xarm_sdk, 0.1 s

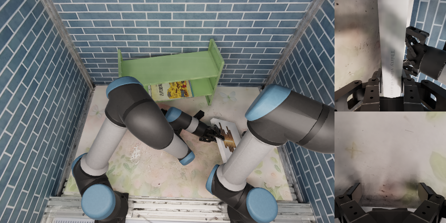R 299 -382 16, 4 -17 -98, -98 -19 0, 85. L 319 -212 99, -22 -86 -47, 10 -50 86, 24. Camera -113 29 1000, 55 3 -83, 2 -100 -2
right.set_servo_cartesian([299.0, -382.1, 16.3, -179.9, -10.2, -78.8])
right.set_gripper_position(848)
left.set_servo_cartesian([318.9, -212.3, 98.7, 118.6, 11.2, -8.2])
left.set_gripper_position(240)

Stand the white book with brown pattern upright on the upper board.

right.set_gripper_position(849)
left.set_servo_cartesian([325.6, -159.8, 142.7, 117.6, 9.5, -7.6])
left.set_gripper_position(0)
